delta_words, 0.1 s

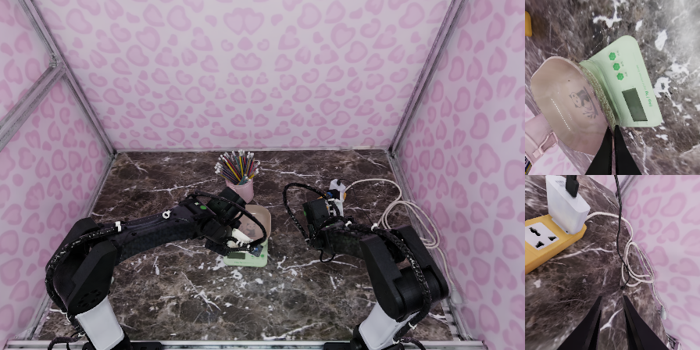R 257 806 480, 64 54 54, 75 -59 -30, 28. L -102 803 423, 20 95 25, -42 31 -85, 5. Camera 886, -1 76 64, 100 2 0

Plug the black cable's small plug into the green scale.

R right 8 up 12 away 1 tipaway 13 cw 6 tipleft 6 open 1 L right 49 up 15 away 33 tipaway 4 ccw 2 tipright 3 close 5
